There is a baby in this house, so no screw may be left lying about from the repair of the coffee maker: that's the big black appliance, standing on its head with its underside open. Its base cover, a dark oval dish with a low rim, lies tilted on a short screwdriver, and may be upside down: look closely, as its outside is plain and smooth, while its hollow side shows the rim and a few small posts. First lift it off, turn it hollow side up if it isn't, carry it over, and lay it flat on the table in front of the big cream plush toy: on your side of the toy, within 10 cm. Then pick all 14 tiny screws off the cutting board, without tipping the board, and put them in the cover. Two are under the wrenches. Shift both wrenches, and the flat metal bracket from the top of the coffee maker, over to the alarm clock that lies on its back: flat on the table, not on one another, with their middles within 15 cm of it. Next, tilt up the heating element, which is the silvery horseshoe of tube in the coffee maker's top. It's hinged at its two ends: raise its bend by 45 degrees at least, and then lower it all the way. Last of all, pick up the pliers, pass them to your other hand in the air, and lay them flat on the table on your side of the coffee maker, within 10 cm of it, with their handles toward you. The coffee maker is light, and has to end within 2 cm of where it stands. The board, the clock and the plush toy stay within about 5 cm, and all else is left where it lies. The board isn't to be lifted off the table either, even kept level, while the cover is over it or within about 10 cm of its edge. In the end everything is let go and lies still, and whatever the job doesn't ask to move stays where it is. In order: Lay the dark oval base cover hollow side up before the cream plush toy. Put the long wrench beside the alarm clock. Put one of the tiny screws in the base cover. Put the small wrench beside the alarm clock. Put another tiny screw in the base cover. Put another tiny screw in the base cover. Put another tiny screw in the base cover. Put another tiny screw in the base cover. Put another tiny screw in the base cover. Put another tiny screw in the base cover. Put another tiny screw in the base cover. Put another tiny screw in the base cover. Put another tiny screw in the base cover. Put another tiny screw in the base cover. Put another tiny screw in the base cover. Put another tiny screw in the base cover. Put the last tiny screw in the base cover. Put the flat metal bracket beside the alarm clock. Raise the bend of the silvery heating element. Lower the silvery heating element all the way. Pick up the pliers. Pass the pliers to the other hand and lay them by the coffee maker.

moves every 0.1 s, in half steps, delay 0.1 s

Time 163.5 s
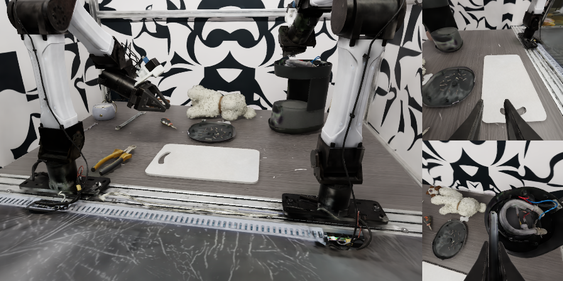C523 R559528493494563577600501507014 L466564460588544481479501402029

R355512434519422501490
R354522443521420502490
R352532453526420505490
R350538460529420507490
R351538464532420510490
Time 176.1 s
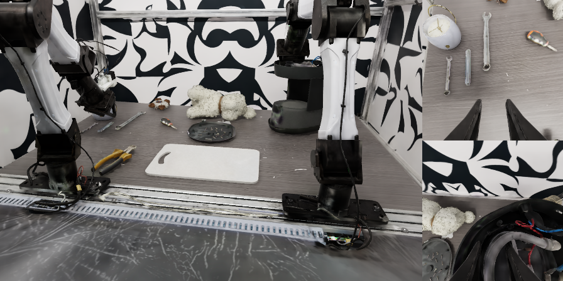C523 R566540515506570571600499492036 L415578483514582555596502471036

R501490489 L578508331395504533507
R501490489 L573502341401502533505
R502490491 L549516370419498530505
R502492493 L537528399438496525500
R501496498 L514530436463492516500
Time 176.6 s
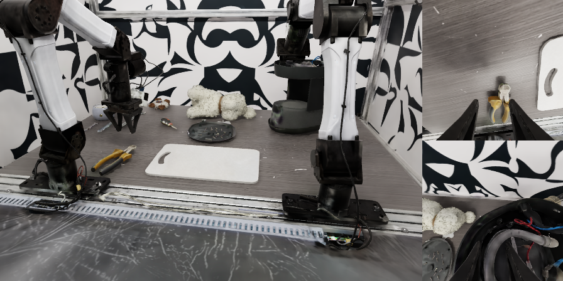C523 R566539514506569572600499493036 L434583457500600497592499460045

L506522467482492509500
R500500500500500500464 L503510487494494502500
R501500502500500500464 L504504491
R501498502500500500475 L507502496
R501498502499500498475 L508500500
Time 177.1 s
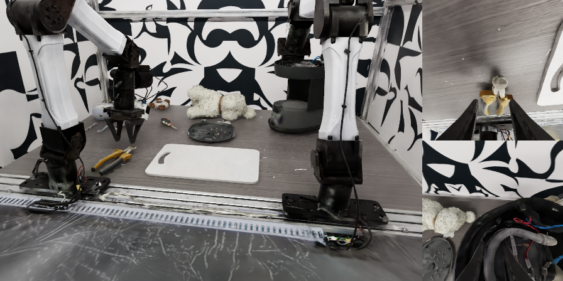C523 R566539514505569572600500493025 L434587451495599485593499464045

R501498502499500498475 L508500500
L508498500
L508500500
L506500500
L504498501
L503498503
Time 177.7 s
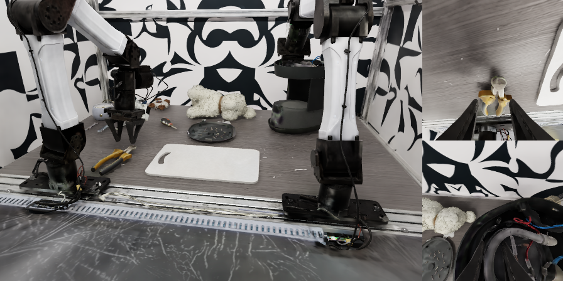C523 R566539514505569572600500493025 L434587451495599485593499464045

L503498503
L503498503
L503498503
R501498504 L501496504
R503498503 L501496504
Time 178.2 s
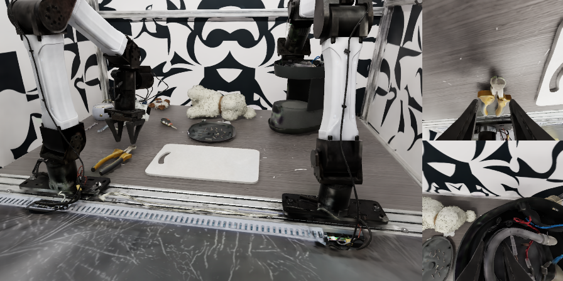C523 R566539514505570571600500494025 L435587451495599485593499464045

R503498503 L501498504
R503498503
R501498504
R501498504
R501496502501500504490
R500494500500500508490
R498488501502500516490
R500480500505500526490
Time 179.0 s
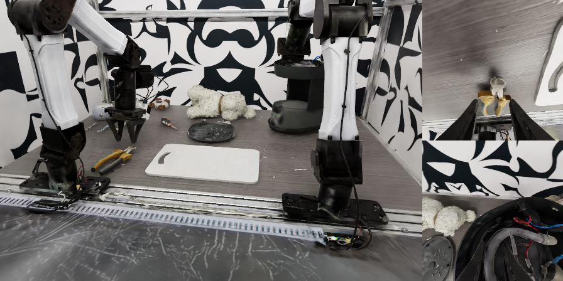C523 R566539514504570571600500494025 L435587451495599485593499464045

R502472499507500540490
R502464499507500550490
R506458498510500558490
R507454496512500565490
R507452496513498569490
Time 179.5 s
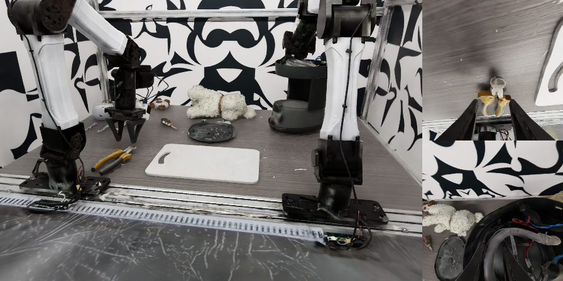C523 R567535514493569572598517493025 L435587451495599485593499464045

R507452496512498573490
R509452495512496575490
R509456495512496573490
R511460495513496569490
R507464496512494567490
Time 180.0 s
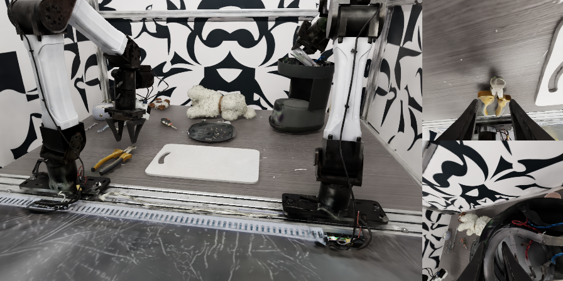C523 R573527513468555577582557493025 L435587451495599485593499464045

R505470495511492557490
R507476494511494549490
R507482494510494537490
R502486493509494526490
R502490493507496517490
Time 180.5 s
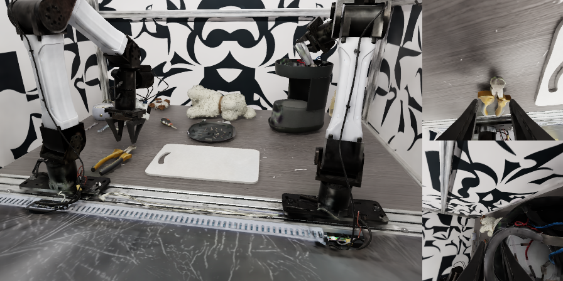C523 R575523514453540579561579495025 L435587451495599485593499464045

R502492493507496511490
R504494493506498507490
R504494493505496505490
R504494493505498505490
R502494493507498502490
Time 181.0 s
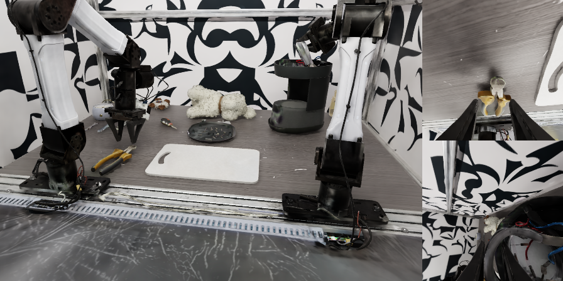C523 R575523514451537579556583496025 L435587451495599485593499464045

R500496494
R498498499
R496498501
R496498501
R496498501
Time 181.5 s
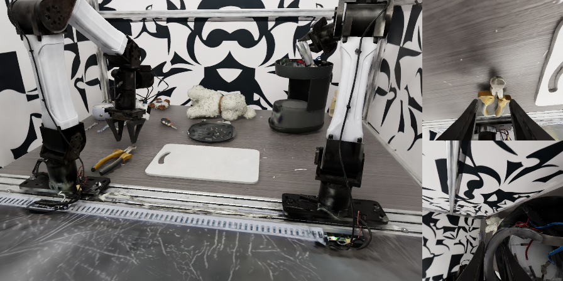C523 R576522512451535580555584497025 L435587451495599485593499464045

R496498501
R496498501
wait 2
R496500501500498494490
R496502501499498490490
R492506502499498482490
R488510503496500472490
R483516507495500460490
R483522507495502452490
R483528507493504444490
R483532507491504438490
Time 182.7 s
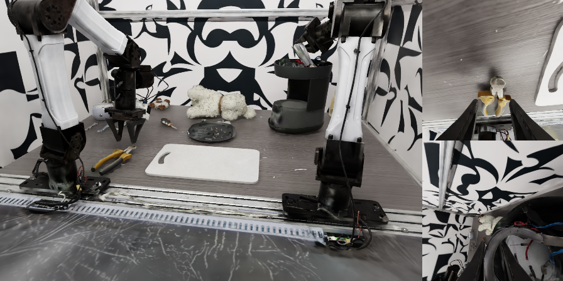C523 R573524512454542578565576497025 L435587451495599485593499464045

R484538509492502432490
R484542509491502430490
R488544508489502430490
R491544507489502430490
R495544505491502436490
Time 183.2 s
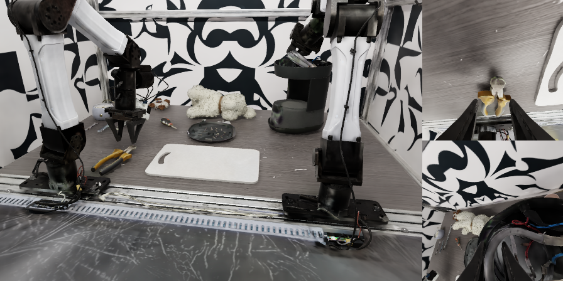C523 R568530513476561576590543494025 L435587451495599485593499464045

R502540506490504442490
R508536506491506451490
R512532505492508457490
R514526505493508469490
R513518503496510476490
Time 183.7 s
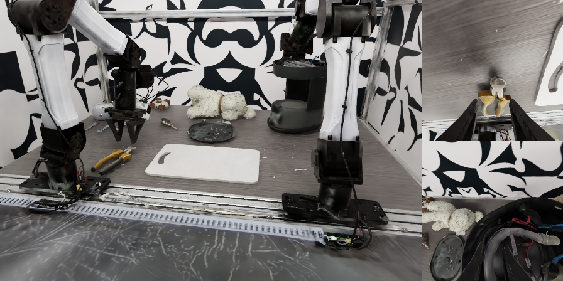C523 R565536513494568573599511497025 L435587451495599485593499464045

R513512503496510486490
R515508502495512491490
R515502502496512495514
R515500502497512497508
R513496503497512497506
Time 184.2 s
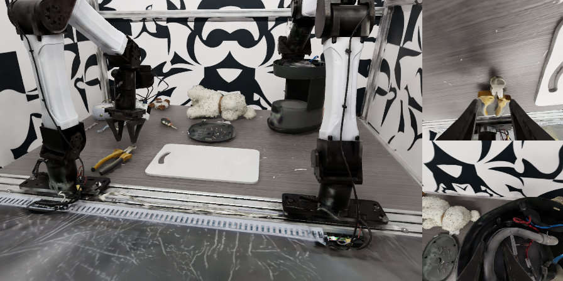C523 R565537514499568573600503498030 L435587451495599485593499464045

R509504495492510502500
R505502488488510503500
R505502486485510506500
R504488484483512507500
R503480481481512507500
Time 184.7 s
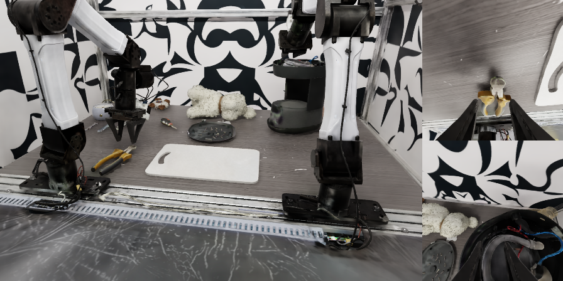C523 R566530516501563578600500498032 L435587451495599485593499464045

R504484476477510506500
R501496473471510508500
R501522473467510509500
R500540471465510510500
R500562471463510508500
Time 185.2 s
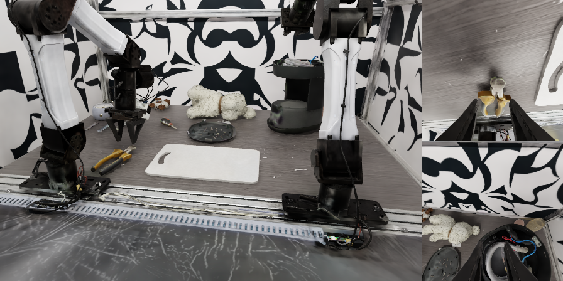C523 R567514517502557582600500498032 L435587451495599485593499464045

R501568473465510510500
R499568475467510509500
R500564477469510508500
R500560479471510508500
R501558481474510509500
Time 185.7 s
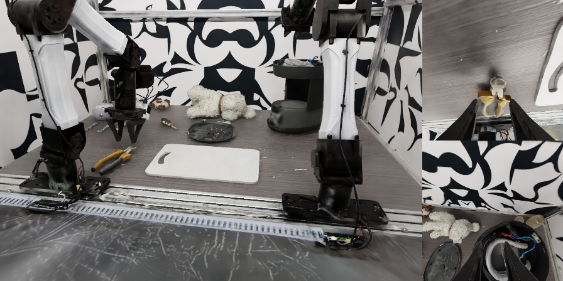C523 R567515516502561579600500498032 L435587451495599485593499464045

R500554479475510509500
R498542478479508508500
R499530480483506505500
R498520484488504503500
R499510490492502502500
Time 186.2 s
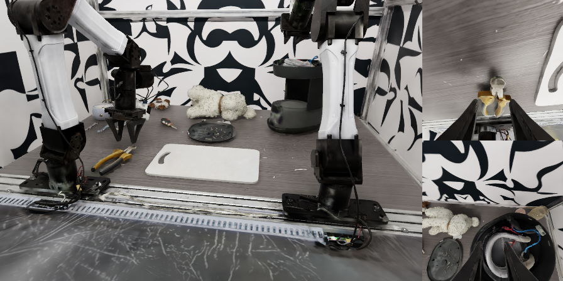C523 R567521515503568573600502494032 L435587451495599485593499464045

R500504494
hold
hold
hold
R501498504
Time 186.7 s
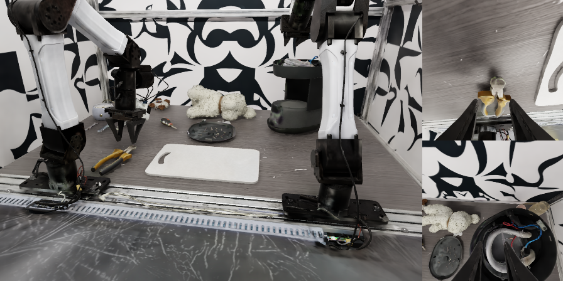C523 R567522513503570571600503493032 L435587451495599485593499464045

R499498502
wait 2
R498506501501500498493
R495514497501500498493
R487534491503500495480
R482546480503502495483
R482530478509502495482
R488502485517502495491
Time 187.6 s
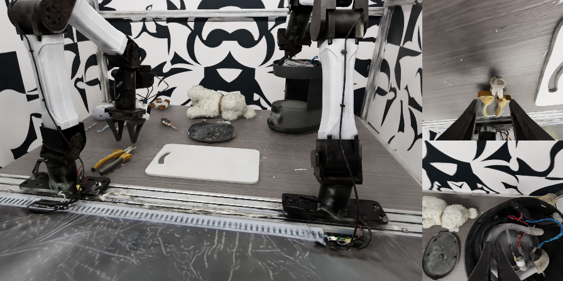C523 R565533512504574567600501493004 L435587451495599485593499464045

R497502488514504496500
R498510494508504500500
R498512494
R498516492
R499516488
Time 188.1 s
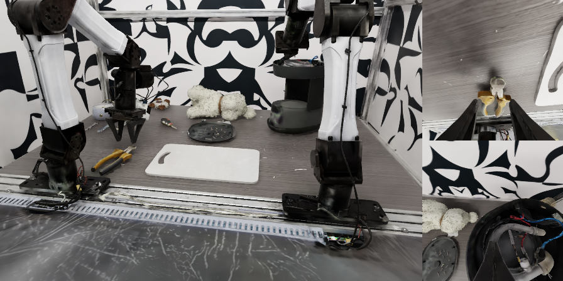C523 R564533512506568573600499492000 L435587451495599485593499464045

R498516484
R499516482
R499516482
R499516482
R499516482
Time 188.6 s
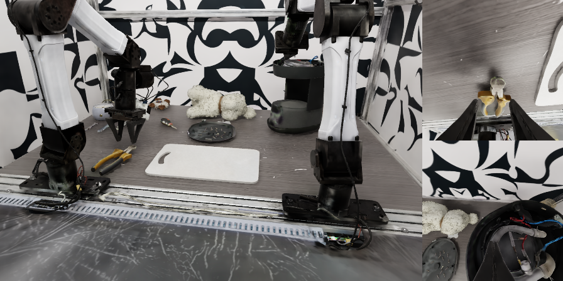C523 R564533513506567574600500492000 L435587451495599485593499464045

R499516482494500500500
R500516484494500500500
R500516485492500500500
R501516489492500500500
R502514491492500500500
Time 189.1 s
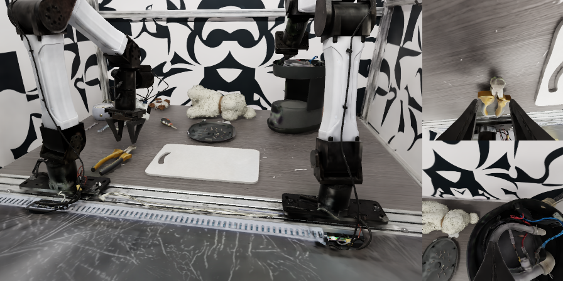C523 R563533512506566575600500492000 L435587451495599485593499464045

R502514491494500500500
R500512494494500500500
R500512494494500500500
R500512494
R500512494
R500512494
R500512494
R500512494
R501510496
R501510496
R501510496
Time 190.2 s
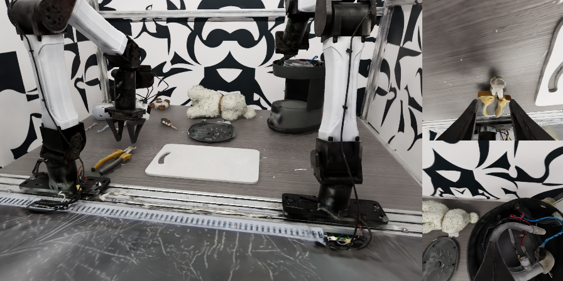C523 R563533511506567574600500492000 L435587451495599485593499464045

R501510498
R501510498
R499510498
R499510498
R499510498
R499510498
R499510498
R499510498
R499510498
R499504498498500499514
R499498498498500499506
R501482498 L501512496500502500500
R506466498 L504526491500506500500
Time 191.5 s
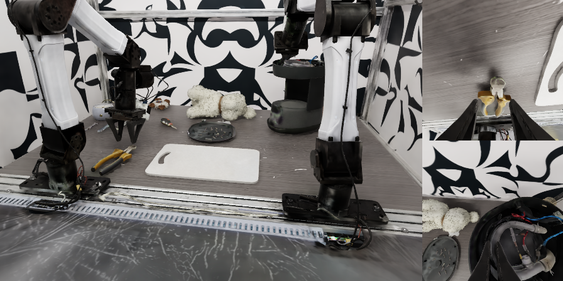C523 R563533511507568573600499492005 L435587451495599485593499464045

R502442499501500502507 L505540486499508502500
R500418506507498502507 L505550480497510503500
R485412490515496502513 L504550484498510501500
R472404474523494502509 L504544491500506500500
R456404452532490502514 L503536497
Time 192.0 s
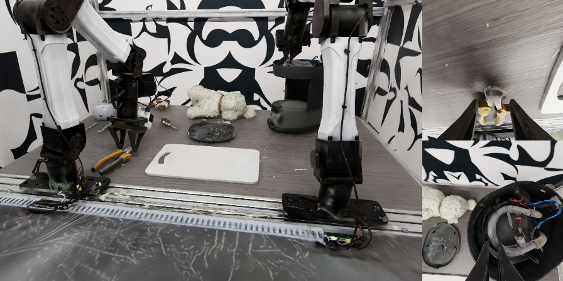C523 R563534503507579561600497492014 L436593449494599484592499461045

R447400434538488504509 L503530497
R442386431547488506515 L501522496
R438386434552488507510 L498514494
R437396445552488509514 L498508492
R436410449552488509509 L497508490
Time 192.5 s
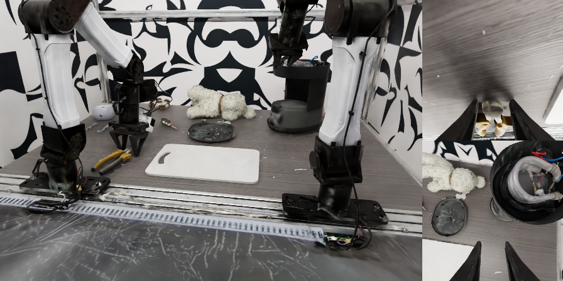C523 R552536479502583555600497502037 L437597450495599486592499460045

R434422456553486510513 L497508488498504501460
R429430459553486512509 L497508488498504501460
R425436469556484516512 L497506488498502501475
R423442476557484520508 L497506488498502501478
R420446480556482522511 L497506490498502501478
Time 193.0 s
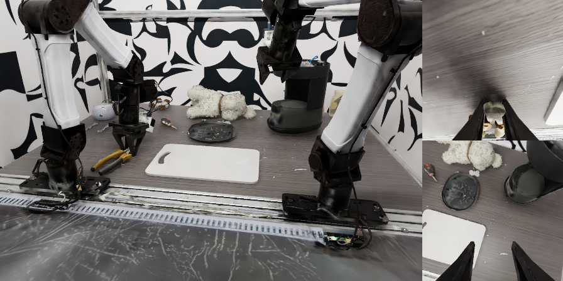C523 R542542457497584554599494514055 L436597450495599486591499460023

R416448482557484526508 L495504491496502501478
R410448483555484528511 L499490496
R408450482554484531508 L502474501
R406450482551486536511 L520440513496494501490
R402452481548488539507 L537404527496488501490
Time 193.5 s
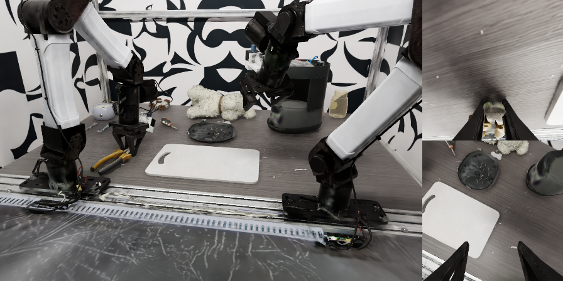C523 R531555438489583555594491532073 L436597450495599486591499459023

R395454487545490542510 L584400535498460501490
R389456495541492545506 L617414524494432500490
R384460515540498547506 L643442506488404501490
R377462529537502550500 L651454500484386500490
R372460548533504551500 L646456503486382502490
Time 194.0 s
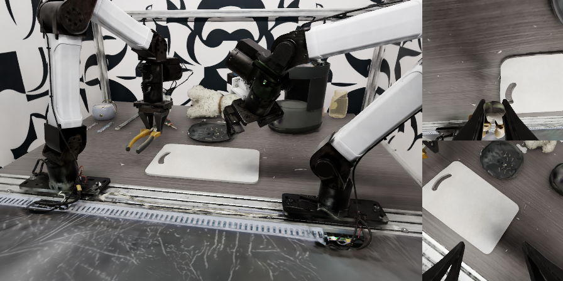C523 R519567424482580557587486547087 L459583459500599488598497482023

R367456559531506554500 L639456508488384501490
R372446564530506556500 L601460504490404501490
R377432565532504557500 L570466499490422501490
R390422559530504556500 L529474494490446503490
R399418555529504554500 L512478497492466502490
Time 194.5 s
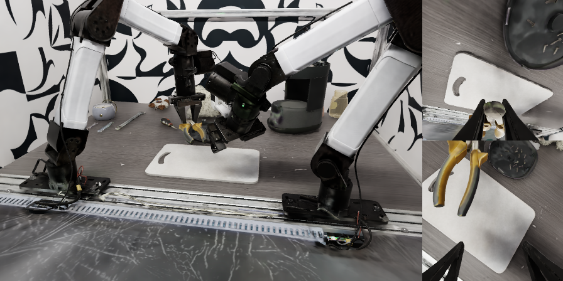C523 R510577427483580558587485546088 L483579461509599488594496534023

R411414547529502552500 L503482497494480502490
R419410545526502551500 L503482497494488500490
R424410542526502549500 L504482499496490499490
R426412541525502547500 L506482498498492499490
R428412540525502545500 L504484499498494499490
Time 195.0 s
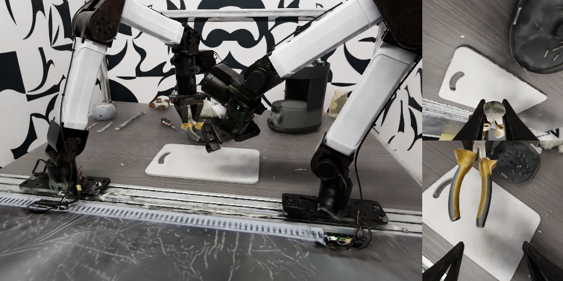C523 R507578428481578559588487546088 L483578460508599486590498544023

R428412539525502545500 L501488498
R431416537524502543500 L499492498
R435420534522502542500
R442428530519502538500
R452444523515500531500
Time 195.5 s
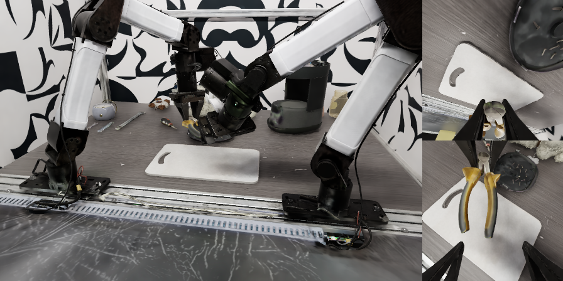C523 R503573431475573564589491545088 L484576460509598485589499546023

R465462516510500522500
R474474511507500517500
R481482507506500513500
R487488506505500509500
R492494502
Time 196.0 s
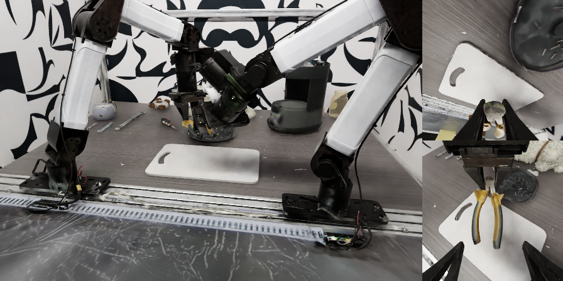C523 R499568433468567567590498544088 L483576460509598485589499546023

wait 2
R503504497
R503506497
R503506497
R503506497
R504506499
R504506499
R504506499
R504506499
R495514512
R485524527497502497500
R472534543497504497500
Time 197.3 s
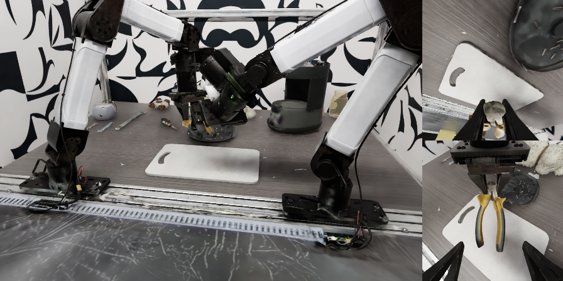C523 R497567434467565568590500544088 L483576460509598485589499546023

R462536552
R457522549
R456510543505498509500
R464506528505496509500
R472506520504496507500
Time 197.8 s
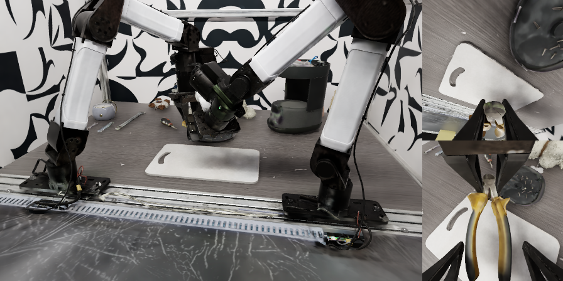C523 R494576440472568568591497541088 L483576460509598485589499546023

R479500514502496506500
R485500512
R490502509
R490504509
R491504507500496500460
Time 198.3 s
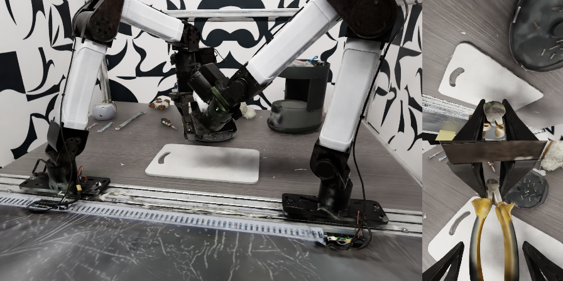C523 R492576441470566569591499541088 L484576460509599485589499546023

R491504507500496500460
R491502507500496500460
R493500504500498500460
R494500502498498501460
R496500501498498501460 L501500496
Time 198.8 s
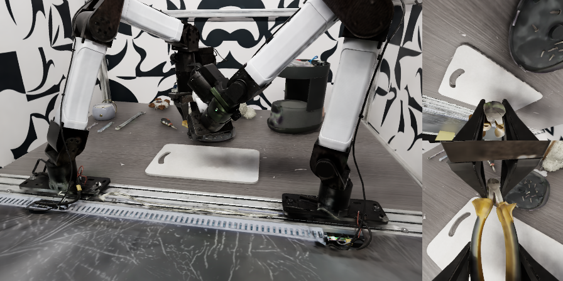C523 R492577442469566569591499541060 L483576461509599486589498546023

L503500495
L503500495
L503500495
L503500495
L503500495
L502500493
L503500495
L502500493
L503500495
L503500495
L503500495
L503500495
L503500495
L503500495499502498522
L503498495499502498522
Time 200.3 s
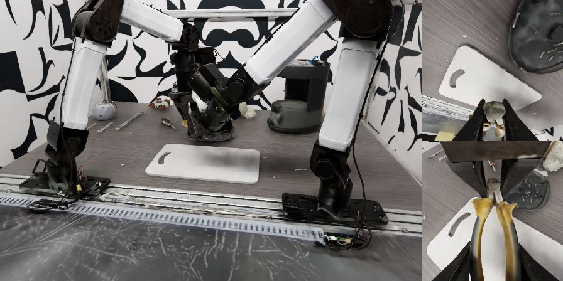C523 R492577442469566568591499542060 L483576461509599486589498546024

L503496495499502498519
R500488506507504502490 L493496504
R499478511509506504490 L485474514
R499478511510506506490 L480452518
R499480511509506504490 L449418526515516508500
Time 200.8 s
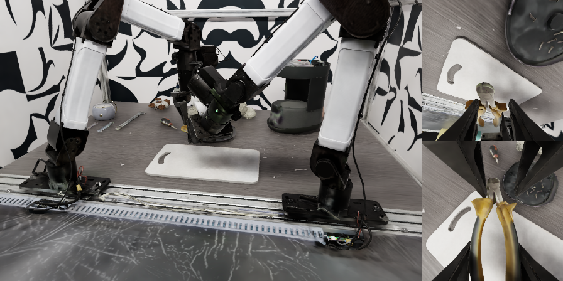C523 R492579441469570565590499544060 L486574459512598484590496544044

R499482511507504504490 L413400536529534515500
R515486510505508503490 L396410535534542520500
R530492510503510503490 L390424538539542520500
R570498512503518503490 L413460536531528521500
R611506517501526502490 L437488534520516519500
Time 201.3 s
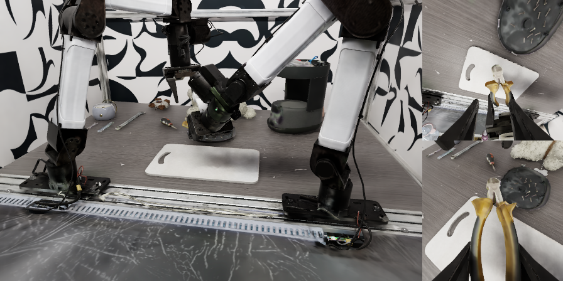C523 R493576443470566569591499541060 L479557460510599494597492523044

R652520518497536497490 L453506532513504517500
R667526520495540495490 L461510533512498513500
R675532516495540495490 L464510535512496513500
R677540511492538494490 L466510534511494511500
R672544507490534492490 L469510529509494512500
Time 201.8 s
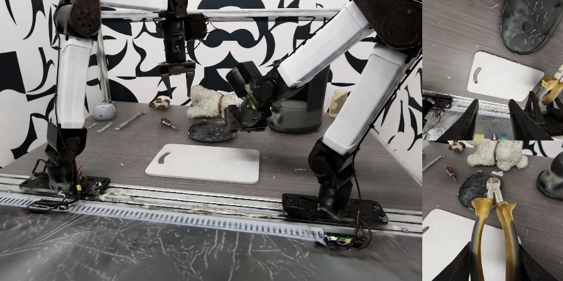C523 R518575450485563577598502518060 L476555460507600496598494516044

R661542506488530495490 L481508520508496508500
R647544505487526497490 L491504513507500504500
R635546507487522499490 L498502507
R595564513490510501490 L501498504
R564582522492498502490 L502496501
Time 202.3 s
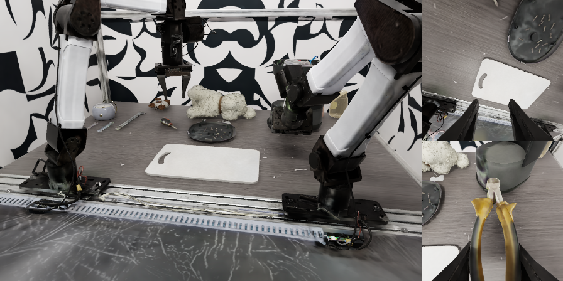C523 R559579455516564575598499480060 L471557464501600500598499518044

R522594521494488502490 L504496499
R499582519499484504490 L501496498
R486550516508484506490 L501496498
R484526517512486507490 L501496498
R484514511510490506490 L501496498
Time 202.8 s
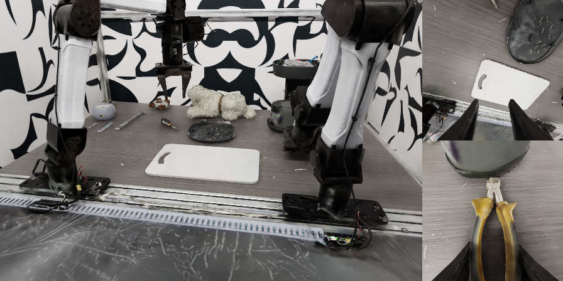C523 R567595458518569570598496479060 L472557464501600501598498518044

R484514502505490505490
R486516494502492506490
R486518487497492505490
R485522483495492505490
R486524481493492504490
